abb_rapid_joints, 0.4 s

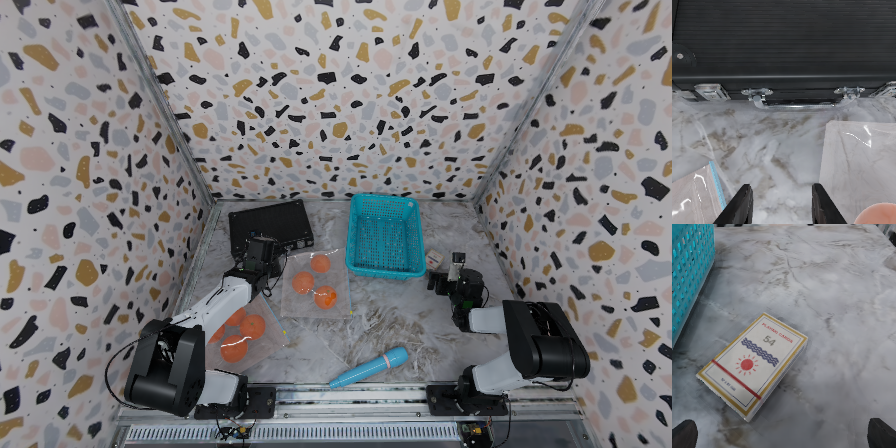R joints -4 90 18 42 2 0, 361 -334 57, 87 -9 -49, -9 -100 2, 95. L joints -13 82 46 -14 -15 -22, 365 263 112, 67 10 -74, 23 -97 7, 32. Camera -105 64 882, 64 -3 -77, -1 -100 2
T_ROB_R: MoveAbsJ [-4.1,89.7,18.0,41.8,2.1,-0.2], vmax, fine, tool0;
T_ROB_R: g_MoveTo 95.4;
T_ROB_L: MoveAbsJ [-12.9,81.8,45.5,-14.3,-14.7,-22.0], vmax, fine, tool0;
T_ROB_L: g_MoveTo 32.0;

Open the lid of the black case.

T_ROB_L: MoveAbsJ [-11.8,86.1,45.2,-9.2,-18.1,-20.1], vmax, fine, tool0;
T_ROB_L: g_MoveTo 31.3;
